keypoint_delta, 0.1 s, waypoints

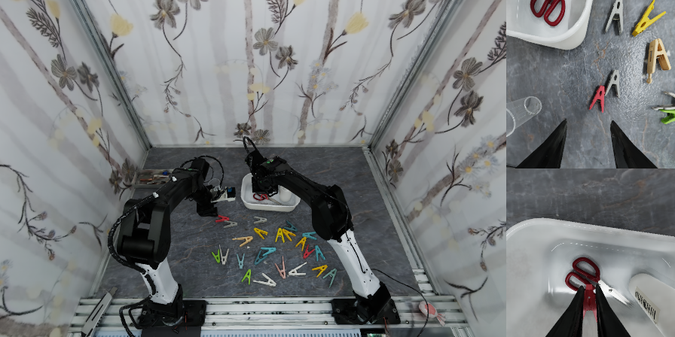R 46 840 571, -3 95 31, 100 1 6, 16. L -148 817 471, 30 95 9, 14 5 -99, 57. Camera 891, 0 77 64, 100 0 0

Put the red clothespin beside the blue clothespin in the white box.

R500516497520501502487500500 L499511498509494484508501493
